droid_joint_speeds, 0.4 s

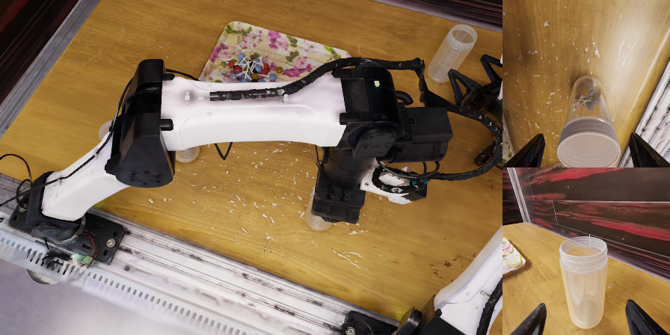R joints -15 140 72 60 -61 -5, 542 -304 75, 70 71 -6, 71 -70 -1, 77. L joints -67 135 134 -88 1 15, 176 -119 122, 0 -1 -100, -99 -13 0, 77. Camera -97 -81 735, 40 15 -91, 34 -94 0

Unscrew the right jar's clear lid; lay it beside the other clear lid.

[0.00, 0.01, 0.01, 0.00, 0.00, 0.00, 0.16, 0.00, 0.00, 0.00, 0.00, 0.00, 0.00, 0.19]
